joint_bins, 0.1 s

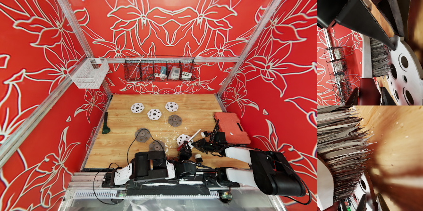R joints -2 78 13 0 -49 34, 209 -185 27, 32 75 -58, -25 -52 -81, 16. L joints -85 127 53 54 -66 81, 195 -113 75, 95 -28 -14, -9 18 -98, 30. Camera -60 64 791, 64 1 -76, 0 -100 -1

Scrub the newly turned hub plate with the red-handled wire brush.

128 128 128 128 128 128 31 124 123 121 126 124 125 0
